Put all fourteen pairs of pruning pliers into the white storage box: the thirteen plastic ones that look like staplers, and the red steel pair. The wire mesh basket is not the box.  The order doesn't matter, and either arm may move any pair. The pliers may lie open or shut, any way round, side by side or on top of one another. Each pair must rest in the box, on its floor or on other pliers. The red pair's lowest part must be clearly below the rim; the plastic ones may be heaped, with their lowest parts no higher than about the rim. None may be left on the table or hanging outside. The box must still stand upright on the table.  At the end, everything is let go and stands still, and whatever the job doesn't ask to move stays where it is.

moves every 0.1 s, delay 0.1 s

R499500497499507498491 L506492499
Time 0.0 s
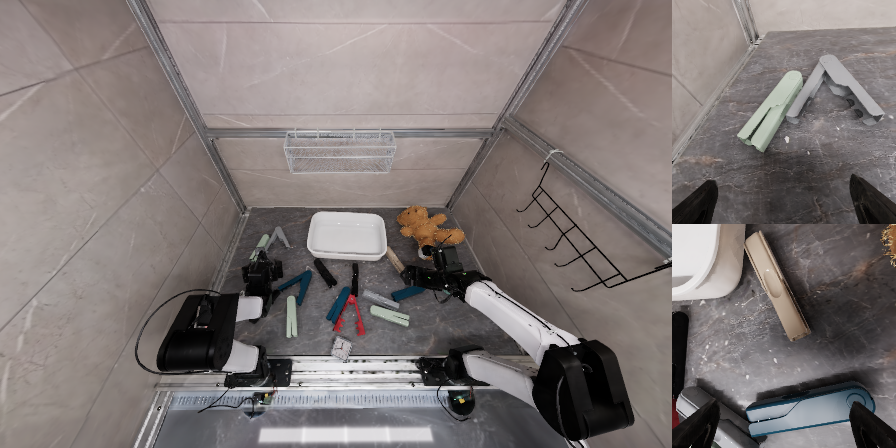C550 R573675335474585545595531497090 L425679354466546582594516530092

R498499495498513497491 L513484498
R497499493497519495487 L525481497
R500497492497523495491 L533480497
R503496493497526494488 L536487496498495499494
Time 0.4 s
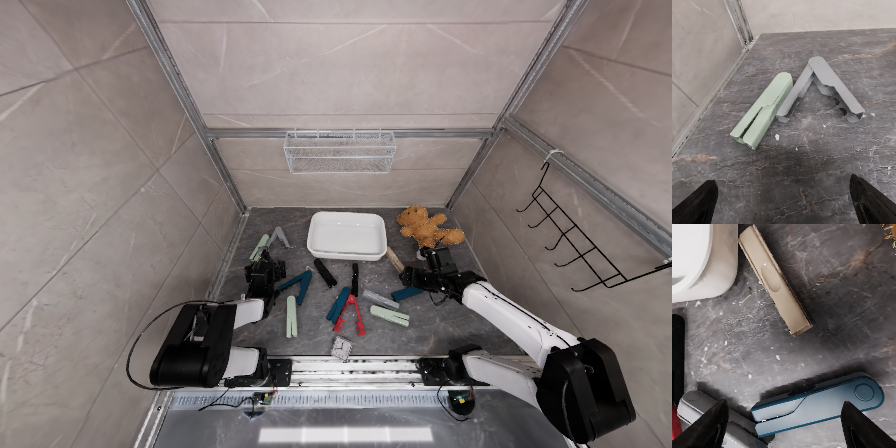C550 R571677332483588544595526484073 L435675352470547583595516526091

R505493495498528494492 L534491493495492498494
R505491497498528494489 L532491493491488495486
R506493497497529494493 L530493491489485494489
R507496496496529494491 L529496488485483492484
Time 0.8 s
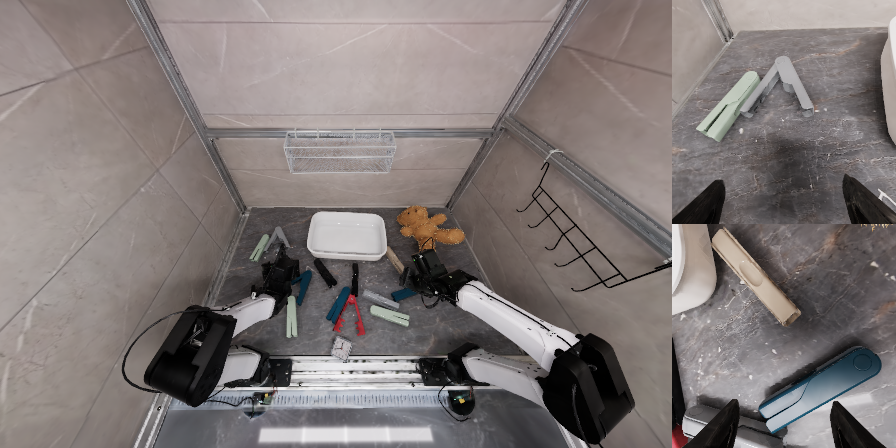C550 R569675331495590544591522465061 L449672353470553580595513527076

R507497494495528494494 L529503483482483492490
R507496493495528494500 L528509480479483492485
R506496492495528494500 L527512477477483493490
R506496491495528494500 L527510477477484493492
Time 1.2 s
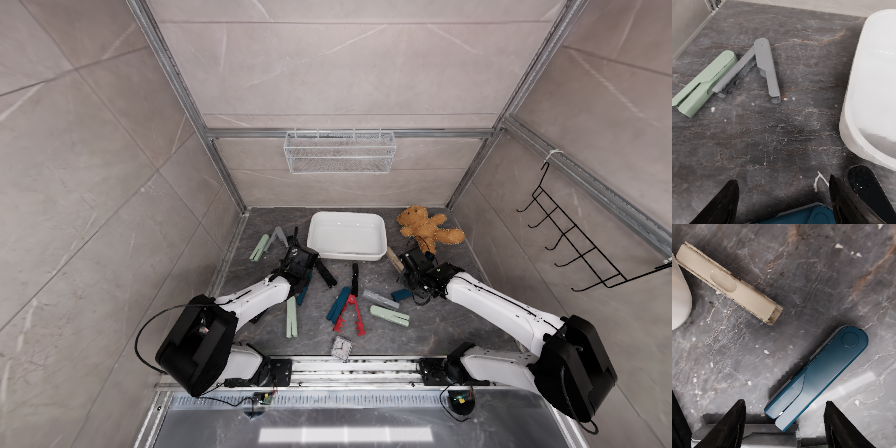C550 R568675329509592538580516443055 L463671352469568567593506536057

R506496490495527494500 L529508477478484492500
R507496489494527494500 L531507476478486490500
R506496489494527494500 L533508475478487489500
R506496488494525494500 L531507476479488490500
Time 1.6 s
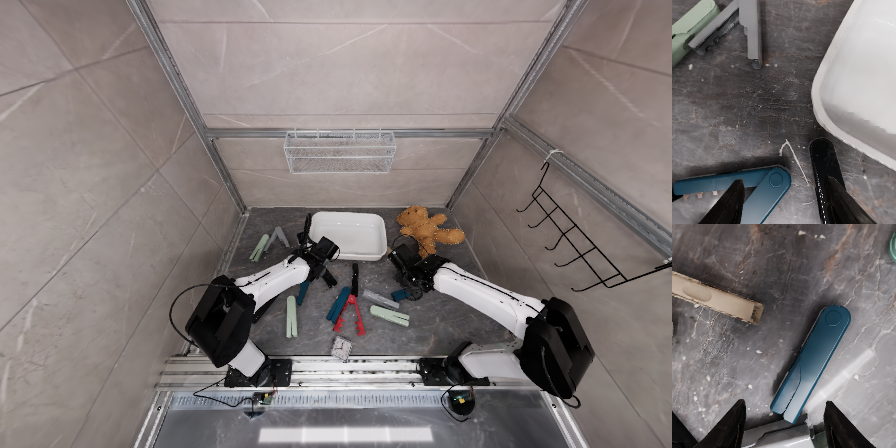C550 R567674328519594529564511424055 L475671350471581550589503546054

R507496488495522494500 L527506477482490492500
R508496487495519494500 L522506479484492494500
R508496490496513495500 L512505481488494497500
R507496491496511495500 L510503485490495498500
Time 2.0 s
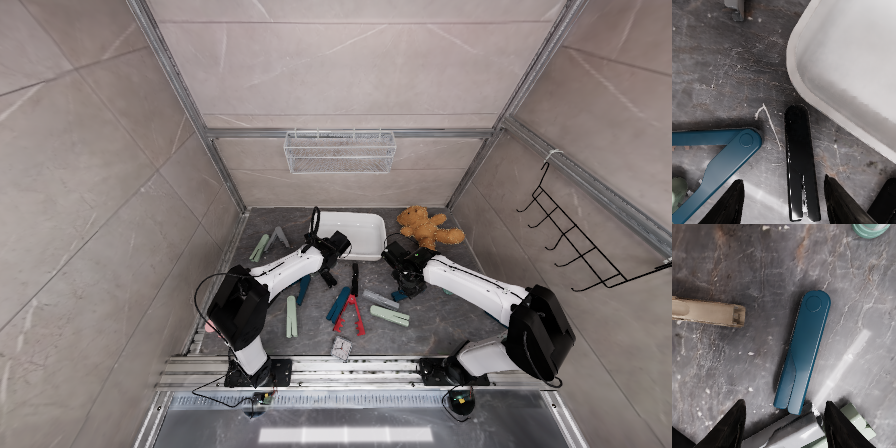C550 R567674326525595521548507412055 L484671347477590537585500553054

R506496491496509495500 L509502487491496499500
R505496492496508496500 L511501490492497499500
R504497492496507496500 L510501490493498499500
R504497492496506496500 L508502490494498500500
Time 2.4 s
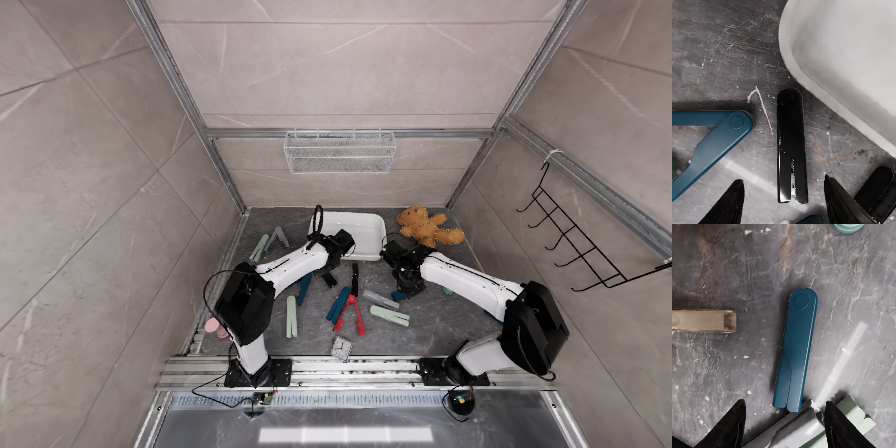C550 R567674325527595518541506409055 L488671346480593532583499555054

R503498492496505496500 L507502490494499500500
R503498491496505497500 L507501492494499500500
R503498491496505497500 L507501492495499500500
R503497492496504497500 L504501493495499501500
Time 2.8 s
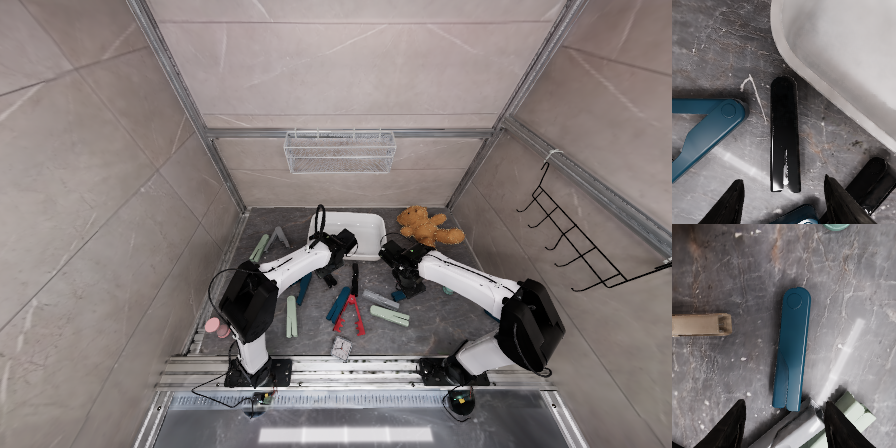C550 R567674325528595516536505407055 L491671345482594529583498556054

R503498493496502497500 L502501493496499502500
R503498493496501497500 L500501494496500503500
R503498493496500497500 L499501494497500503500
R503498494497500497500 L498501494497500503500
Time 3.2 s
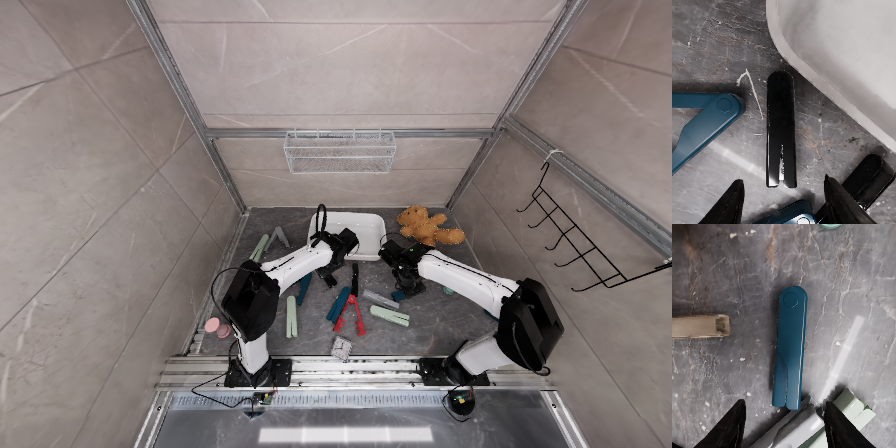C550 R567673324529595514535503406055 L491672345482594528582499557054

R502498495497500497500 L498501494497500503500
R502499496 L499500495498500503500
R502499498 L499500497
R502500499 L498500498
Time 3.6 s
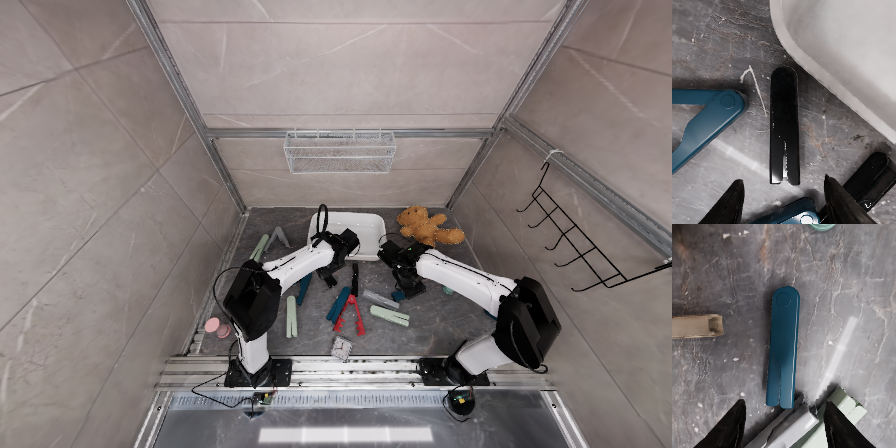C550 R567673323531594512535501406055 L492672344480595526582501557054

L498500500
L498500501
hold
hold
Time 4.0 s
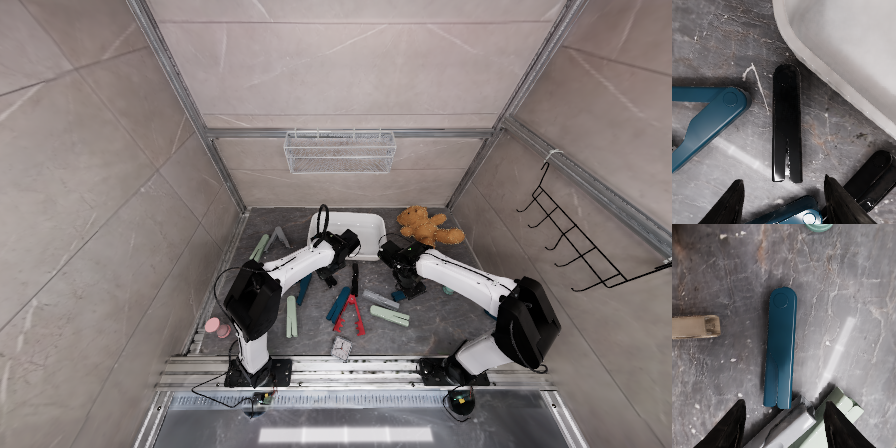C550 R567673323531594512535500406055 L491672343480595526582502557054

hold
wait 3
L498512505500500500505
L497523509500500500505
L496536512
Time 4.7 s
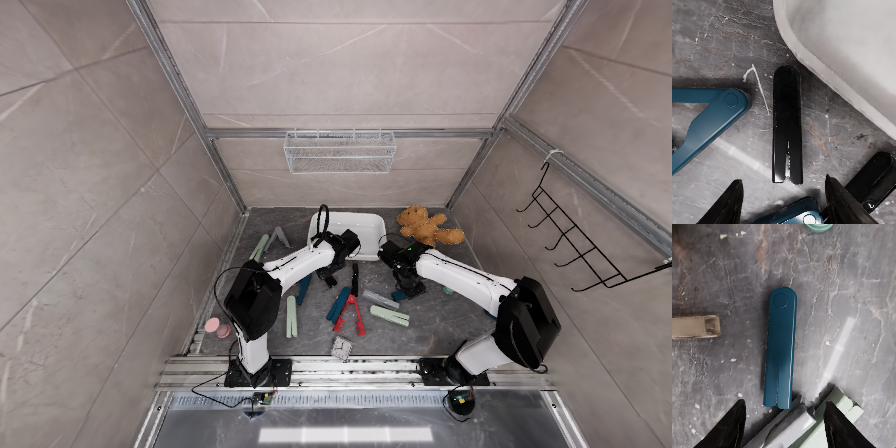C550 R567673323531594512535500406055 L491675344479594525582503557059

L494544515500499500500
L493543516
L494540517
L496530515502501498500
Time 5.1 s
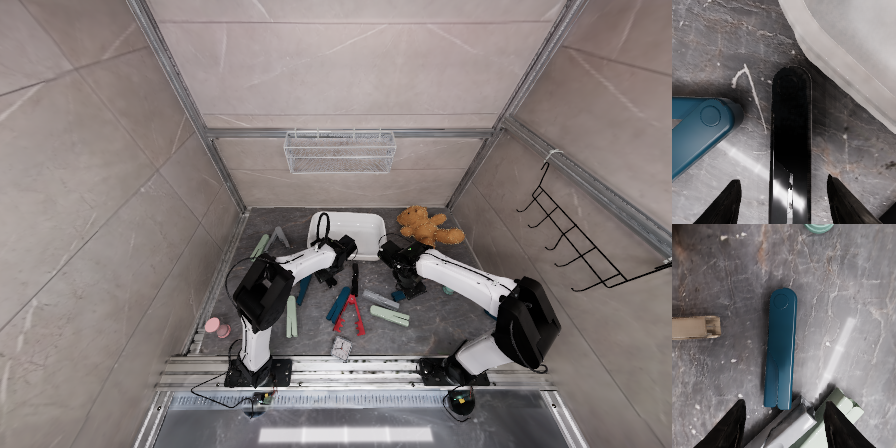C550 R567673323531594512535500406055 L489687347477594523581505558059

L498523513502501498500
L499513509502502498460
L499507505501502498460
L498505502500501499460
